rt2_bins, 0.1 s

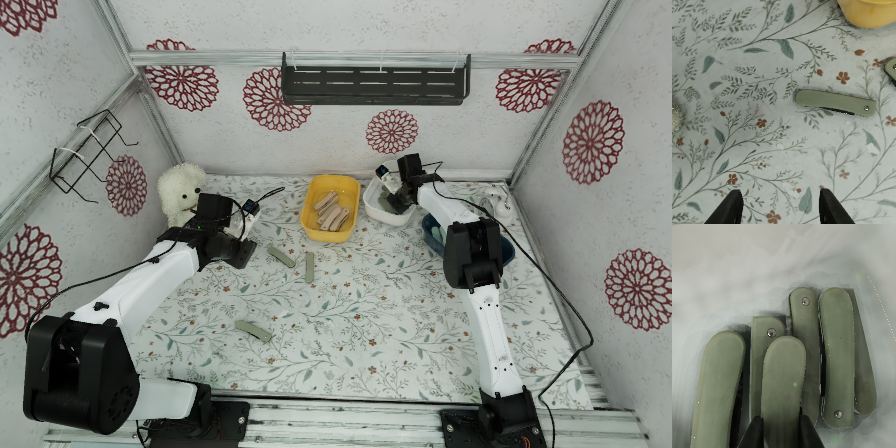R 625 -165 33, 58 9 -81, 59 -73 34, 22. L 355 260 136, 56 -6 -83, -41 -89 -21, 45. Camera -102 6 792, 63 3 -77, 3 -100 -1

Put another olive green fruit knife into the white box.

0 128 128 128 128 128 128 255 128 128 128 128 128 128 132
